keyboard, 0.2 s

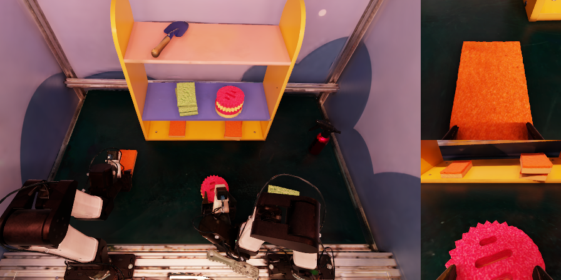R 42 815 330, -12 28 95, 99 5 11, 71. L -310 840 424, 0 61 80, 100 0 0, 55. Camera 857, 2 82 57, 100 -3 0

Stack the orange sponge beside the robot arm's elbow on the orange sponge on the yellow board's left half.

R> a1 r5 w4 l2 x1 L> d9 r16 w9 i3 j1 x12
